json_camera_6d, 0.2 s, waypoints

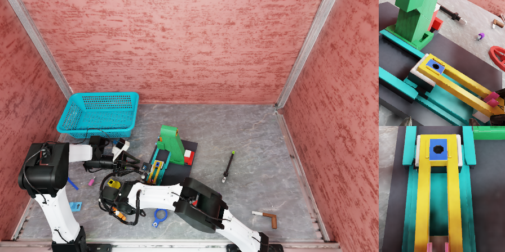R -160 239 875, 17 -10 98, 97 18 -15, 32. L -224 164 912, 96 14 24, 15 46 -87, 44. Camera 882, 1 -63 -78
{"right": {"position": [-0.160, 0.239, 0.875], "rotation": [0.164, -0.979, -0.125, 0.971, 0.182, -0.155], "gripper": 0.032}, "left": {"position": [-0.224, 0.164, 0.912], "rotation": [0.229, -0.877, -0.422, 0.153, 0.461, -0.874], "gripper": 0.044}}

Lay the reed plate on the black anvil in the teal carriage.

{"right": {"position": [-0.161, 0.240, 0.873], "rotation": [0.164, -0.979, -0.121, 0.971, 0.182, -0.155], "gripper": 0.044}, "left": {"position": [-0.224, 0.165, 0.913], "rotation": [0.232, -0.879, -0.416, 0.152, 0.455, -0.877], "gripper": 0.043}}
